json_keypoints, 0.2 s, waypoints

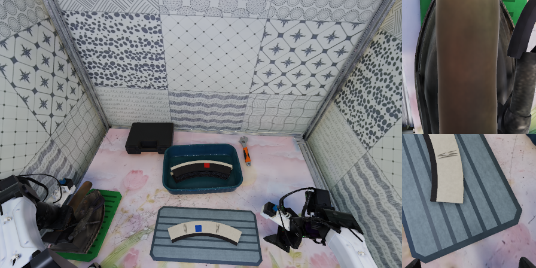R 187 -229 119, 22 57 -79, 93 -38 -1, 79. L 169 455 146, 21 -1 -98, -2 -100 1, 33. Camera -55 14 820, 69 1 -72, 4 -100 2
{"right": {"points": [160.5, -297.5, 214.0, 141.0, -210.8, 119.5, 232.6, -247.9, 118.1]}, "left": {"points": [142.8, 456.3, 263.1, 168.1, 428.5, 146.1, 168.9, 481.4, 145.7]}}

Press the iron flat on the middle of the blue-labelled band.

{"right": {"points": [160.5, -297.5, 213.9, 141.0, -210.8, 119.4, 232.5, -247.9, 118.1]}, "left": {"points": [147.0, 455.3, 279.4, 183.4, 448.5, 164.8, 184.2, 468.5, 165.6]}}
